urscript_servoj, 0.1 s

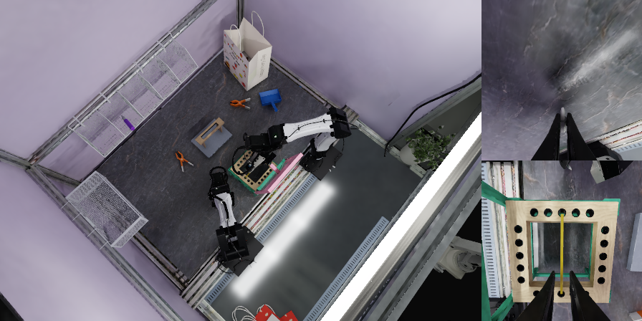R joints 50 85 66 -56 -12 -39, 172 -43 128, 0 34 -94, 100 0 0, 20. L joints -32 83 43 -51 -1 11, 177 192 29, -1 2 -100, -70 -71 -1, 9. Camera -11 290 1498, 18 -20 -96, -74 -67 0
servoj([0.8767, 1.4847, 1.1506, -0.9743, -0.2098, -0.6788]) # right
rq_move(199) # right
servoj([-0.5669, 1.4453, 0.7490, -0.8832, -0.0208, 0.1901]) # left
rq_move(230) # left

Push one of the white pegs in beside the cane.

servoj([0.8367, 1.3959, 1.2374, -1.1312, -0.2102, -0.6649]) # right
rq_move(198) # right
servoj([-0.5389, 1.3167, 0.6873, -0.9405, -0.0116, 0.6511]) # left
rq_move(255) # left
